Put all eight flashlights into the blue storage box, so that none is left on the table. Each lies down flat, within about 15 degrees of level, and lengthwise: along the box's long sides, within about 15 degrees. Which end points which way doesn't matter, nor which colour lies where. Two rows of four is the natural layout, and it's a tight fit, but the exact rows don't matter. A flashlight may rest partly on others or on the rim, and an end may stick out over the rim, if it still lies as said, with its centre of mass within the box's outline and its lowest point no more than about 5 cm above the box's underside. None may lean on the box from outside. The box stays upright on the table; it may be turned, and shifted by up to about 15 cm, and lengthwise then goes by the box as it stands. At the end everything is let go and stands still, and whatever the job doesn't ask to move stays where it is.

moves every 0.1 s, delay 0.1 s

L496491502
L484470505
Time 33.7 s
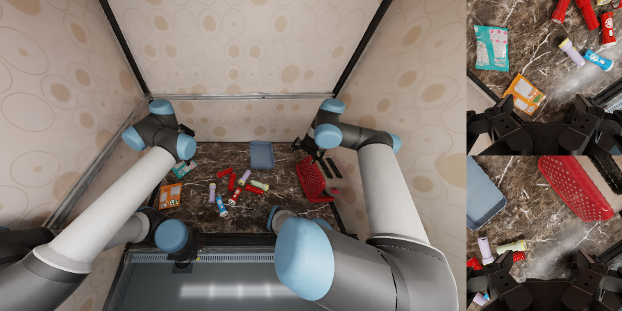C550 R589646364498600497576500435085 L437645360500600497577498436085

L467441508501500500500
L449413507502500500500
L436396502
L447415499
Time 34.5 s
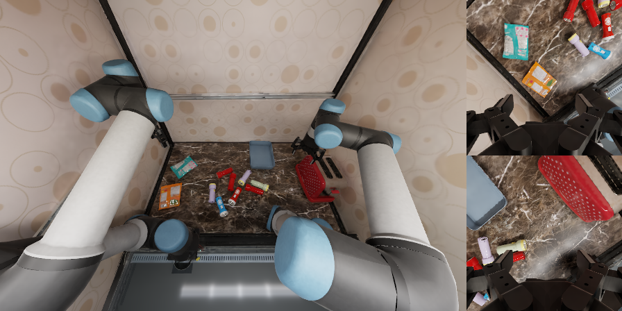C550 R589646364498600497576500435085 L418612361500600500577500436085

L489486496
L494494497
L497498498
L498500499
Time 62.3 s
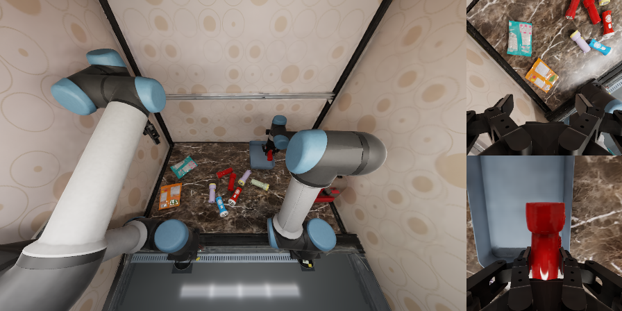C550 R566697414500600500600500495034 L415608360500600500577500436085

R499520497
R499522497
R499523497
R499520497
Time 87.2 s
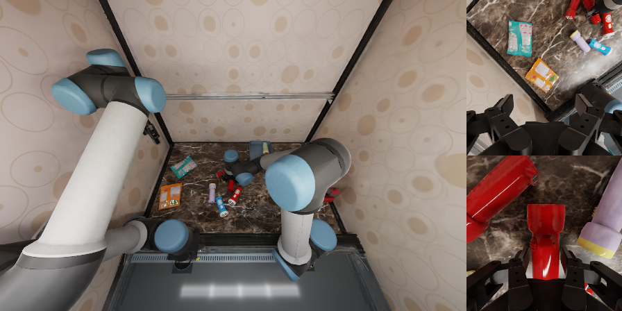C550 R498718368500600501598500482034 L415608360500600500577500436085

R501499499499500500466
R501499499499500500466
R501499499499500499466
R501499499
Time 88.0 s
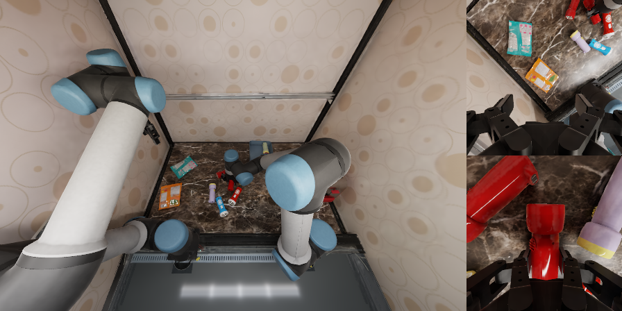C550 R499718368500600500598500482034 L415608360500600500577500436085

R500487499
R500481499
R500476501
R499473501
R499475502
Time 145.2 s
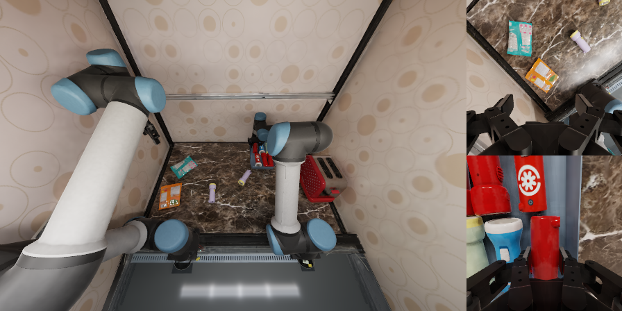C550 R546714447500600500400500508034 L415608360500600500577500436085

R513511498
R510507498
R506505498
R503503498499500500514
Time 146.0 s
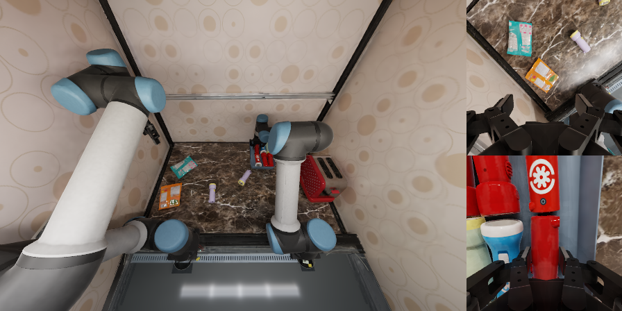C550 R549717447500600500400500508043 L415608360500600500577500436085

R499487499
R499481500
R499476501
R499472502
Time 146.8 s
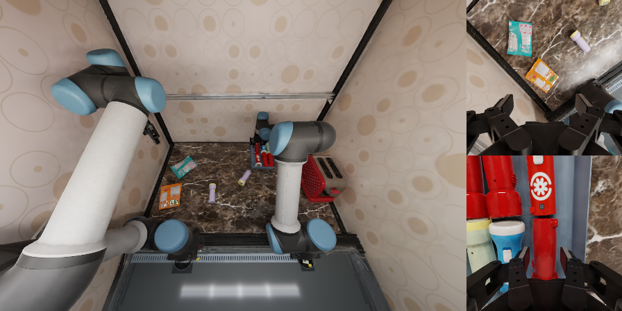C550 R549710446500600499400500508042 L415608360500600500577500436085

R499479504
R499484504501500500514
R499487504501500500514
R499489504501500500514
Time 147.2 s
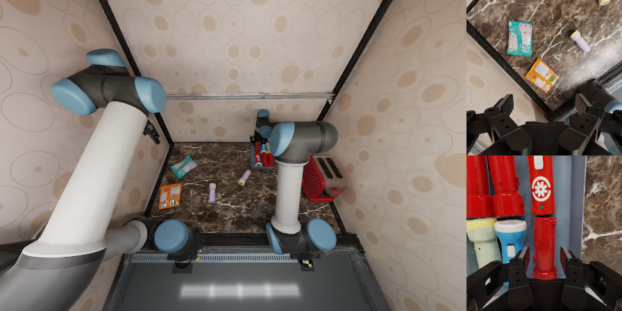C550 R549707446500600499400500508042 L415608360500600500577500436085

R499490503501500500514
R499493503
R499496501
hold
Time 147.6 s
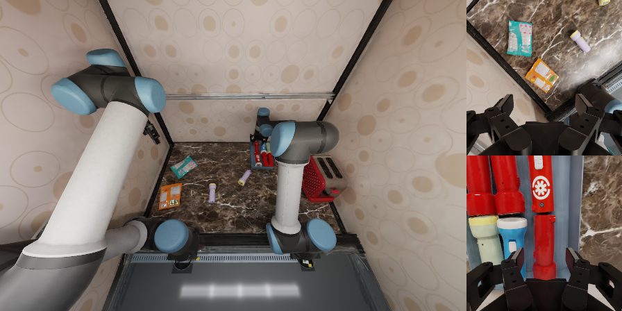C550 R549704447500600499400500508056 L415608360500600500577500436085

hold
hold
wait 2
R490502495
R463502481500499500500
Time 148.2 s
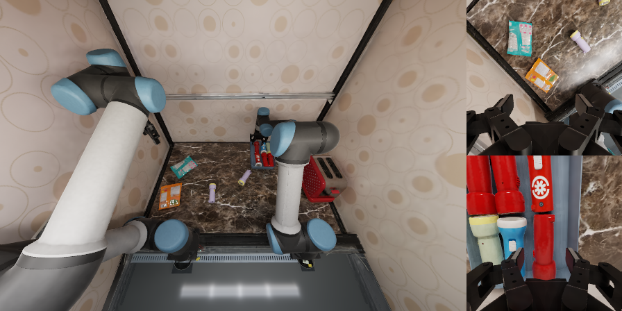C550 R549704447500600500400500508056 L415608360500600500577500436085

R425502457500498500500
R384503425500496500500
R398502432500496500500
R377503404500495500500
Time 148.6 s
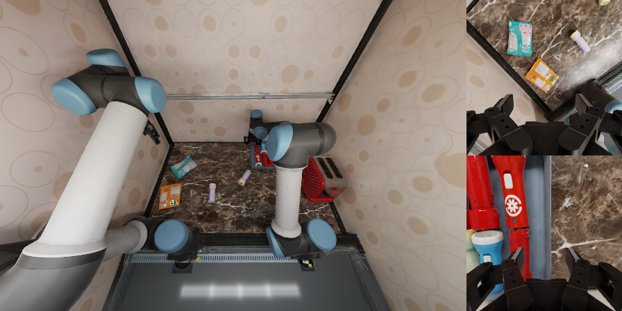C550 R529704436500600500400500506056 L415608360500600500577500436085

R409503424500496500500
R391503394500496500500
R419503416500497500500
R403504383500496500500
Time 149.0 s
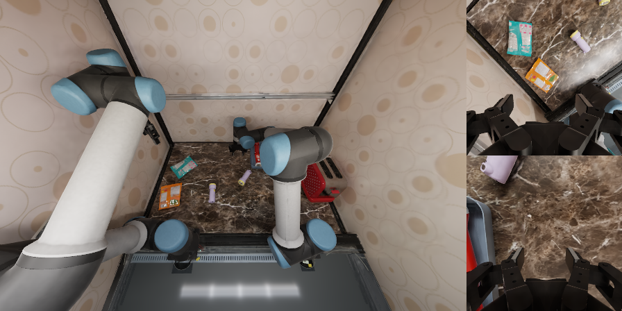C550 R504705415500600500400500503056 L415608360500600500577500436085

R428503407500496500500
R419504378500495499500
R442504405500496499500
R439505381500496499500
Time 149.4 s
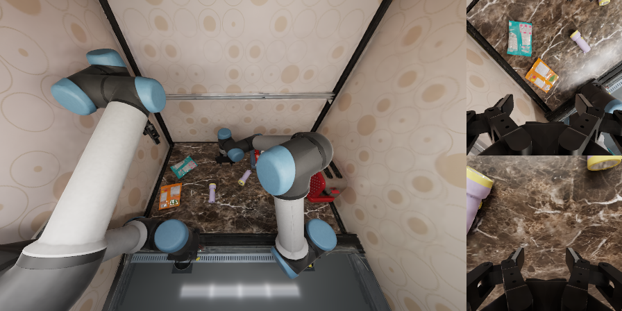C550 R484705389500600500400500499056 L415608360500600500577500436085

R457504409500497500500
R458504395500497500500
R464504396500496500500
R471504409500497500500
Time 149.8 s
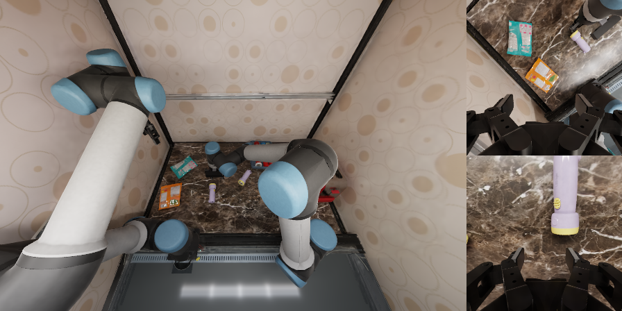C550 R473706365500600500400500496056 L415608360500600500577500436085

R481503433
R490503458
R496502477
R499502489
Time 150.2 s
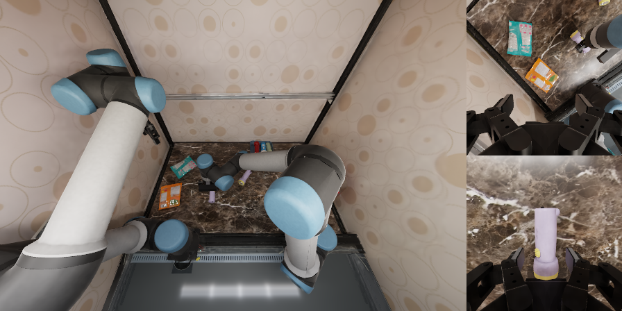C550 R468706350500600500400500494056 L415608360500600500577500436085

R500502495
R501501497
R501501499
hold
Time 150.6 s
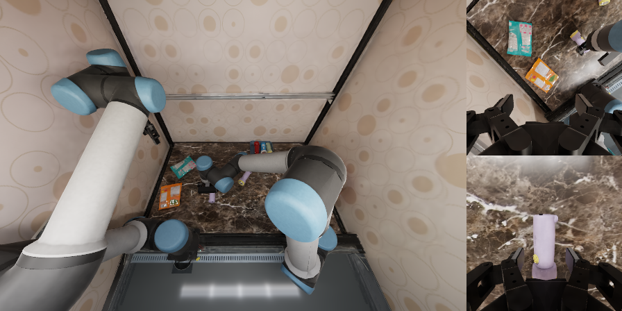C550 R468707348500600500400500494056 L415608360500600500577500436085

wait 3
R500506501
R500512501
R500514501
R501519501499499500500
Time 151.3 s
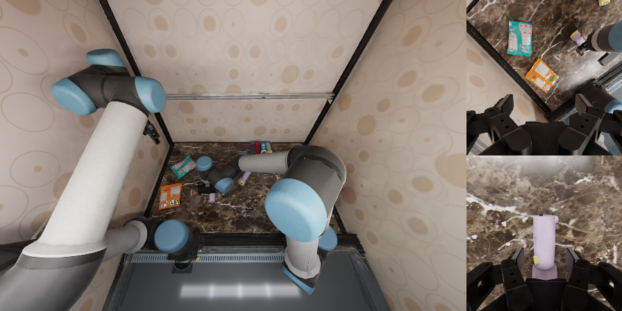C550 R468708348500600501400500494056 L415608360500600500577500436085

R501522501
R501520501
R501522500
R501523500500499499500
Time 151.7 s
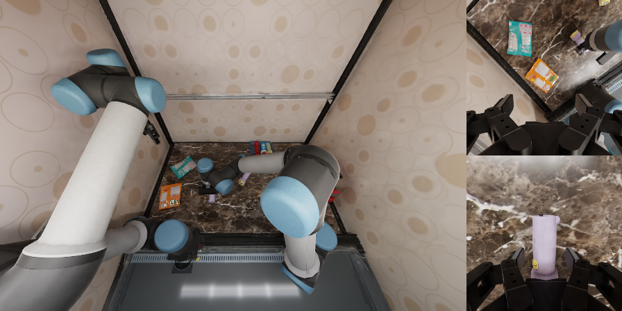C550 R468712348499600500400499494056 L415608360500600500577500436085

R501521500
R501517500
R501512500
R500508500499499500460
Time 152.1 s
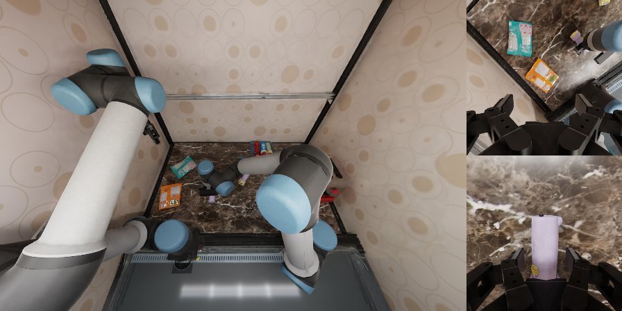C550 R468716349500600501400500493056 L415608360500600500577500436085

R500505499499499500460
R500504499499500500460
R501503499
R501502500500500500460
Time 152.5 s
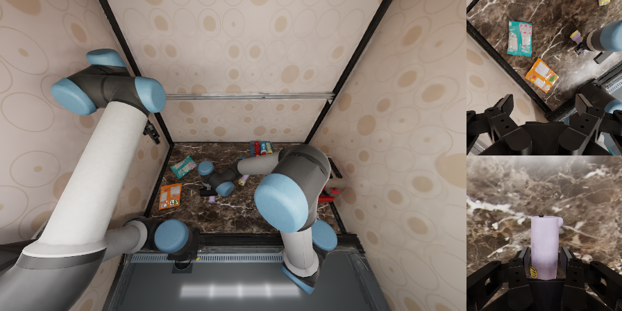C550 R468717348500600500400500492034 L415608360500600500577500436085

R501500500500500500466
R501500500500500500466
R501500500500500499466
hold
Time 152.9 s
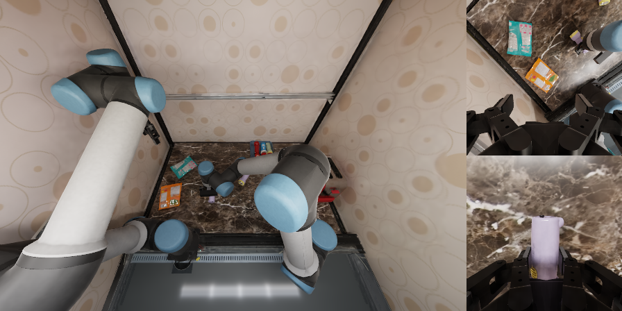C550 R468717349500600500400500492034 L415608360500600500577500436085

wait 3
R501494500
R501488500
R501482500
R500476500
R499473501
R499476501
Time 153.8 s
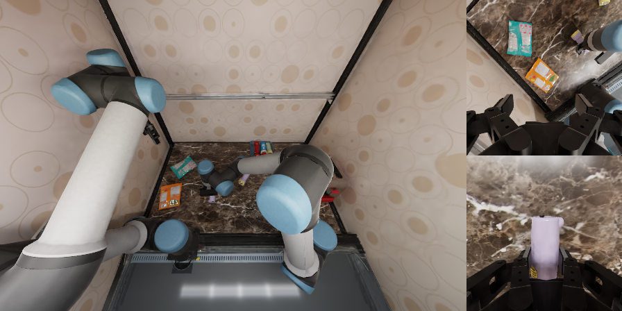C550 R469714348501600500400501492034 L415608360500600500577500436085

R498475502
R498474502
R498472502
R498471502
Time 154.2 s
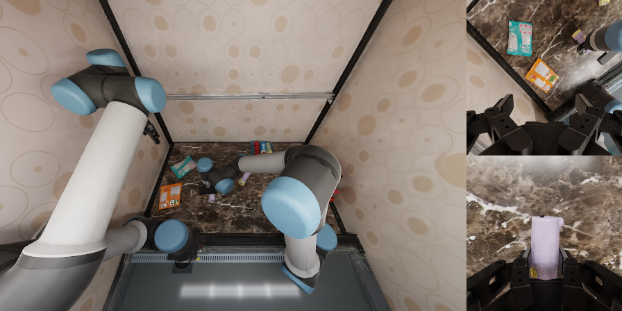C550 R469709348501600499400501492034 L415608360500600500577500436085

R498470502
R498474502
R498474502
R498473502
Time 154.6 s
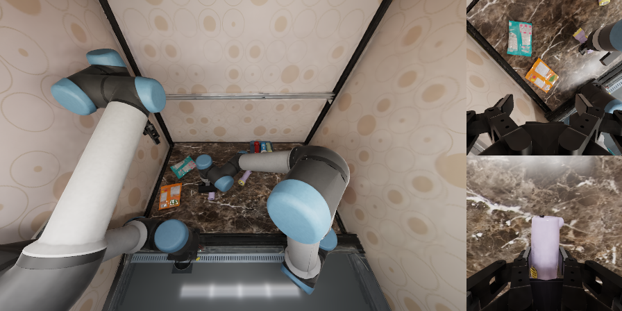C550 R469704348501600499400501492034 L415608360500600500577500436085

R498472501
R498470501
R498469501
R498474501
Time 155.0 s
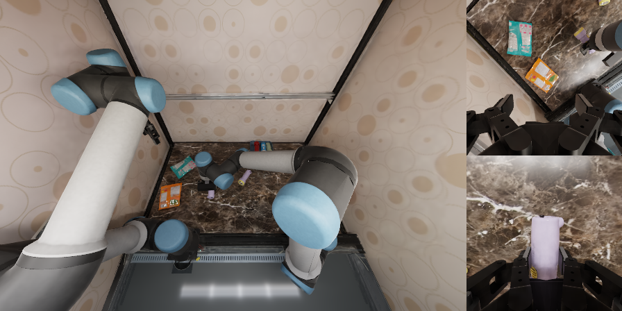C550 R469699348501600499400501492034 L415608360500600500577500436085

R498479501
R498485501
R498489501
R498492501
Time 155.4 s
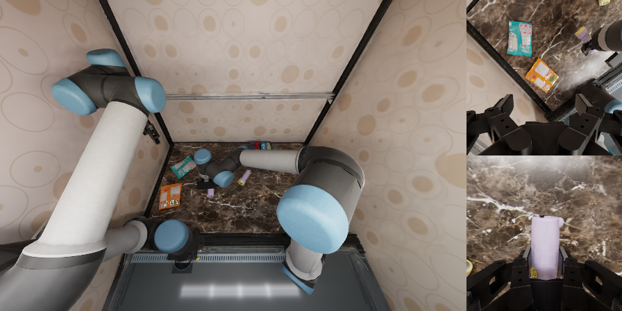C550 R469695348501600499400501492034 L415608360500600500577500436085

R499493501
R499494501
R499495501
R499497501
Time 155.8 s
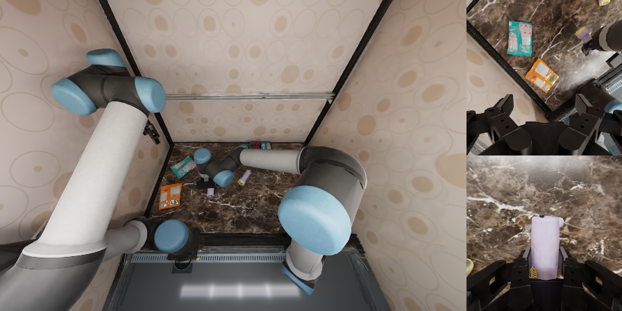C550 R468694348501600500400501492034 L415608360500600500577500436085

hold
hold
hold
hold
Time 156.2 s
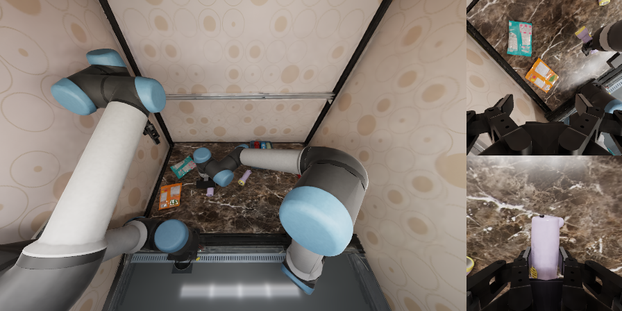C550 R468693349500600500400500492034 L415608360500600500577500436085

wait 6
R506502510
R520502536500502500490
R544502573500503500490
R574503611500505500490
R567502597500505500490
R593502616500506501490
